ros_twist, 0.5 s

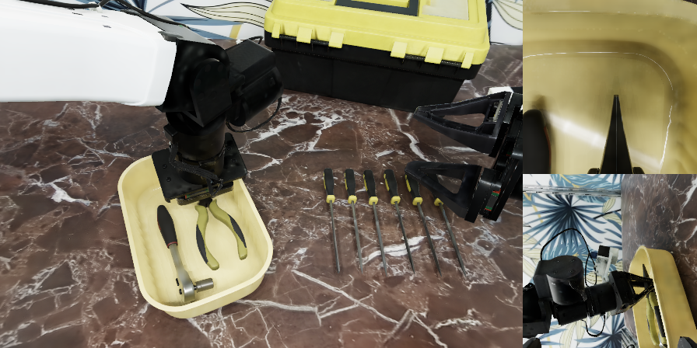R 272 -173 183, 51 85 -16, -2 -17 -99, 81. L 297 87 54, 20 13 -97, 41 -91 -4, 21. Camera -9 -10 481, 63 3 -78, 3 -100 -1

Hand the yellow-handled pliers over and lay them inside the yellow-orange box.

right_twist: {linear: {x: 0.000, y: 0.000, z: 0.000}, angular: {x: 0.00, y: 0.00, z: 0.00}}
right_gripper: {position: 0.082}
left_twist: {linear: {x: -0.002, y: -0.001, z: -0.044}, angular: {x: 0.01, y: 0.00, z: 0.00}}
left_gripper: {position: 0.000}
